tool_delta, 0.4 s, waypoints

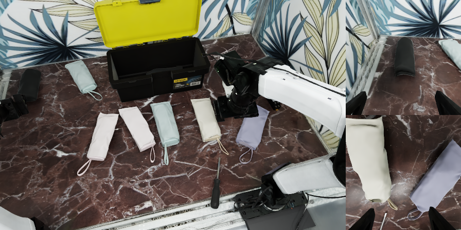R 180 609 402, 3 98 22, 99 -6 13, 73. L -538 602 456, -24 49 84, 96 -1 29, 93. Camera 722, 0 83 56, 100 0 0

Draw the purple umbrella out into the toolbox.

R462530505495495548501 L499499501500499500501
